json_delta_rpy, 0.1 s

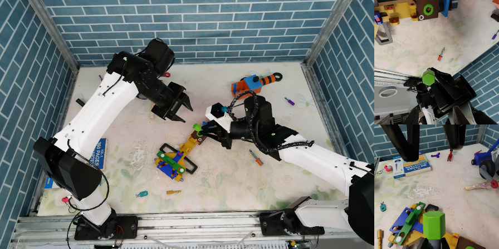R 260 -21 188, 22 91 -37, 97 -25 -4, 12. L 276 34 263, -2 -57 -82, 72 -57 38, 37. Camera -100 31 833, 51 0 -86, -2 -100 -1

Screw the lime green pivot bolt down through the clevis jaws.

{"right": {"position": {"x": 0.3, "y": -0.5, "z": 0.6}, "rotation": {"roll": 0.2, "pitch": -0.2, "yaw": 0.0}, "grip": 0.00}, "left": {"position": {"x": 0.3, "y": -0.2, "z": 0.4}, "rotation": {"roll": 0.1, "pitch": 0.3, "yaw": 0.1}}}
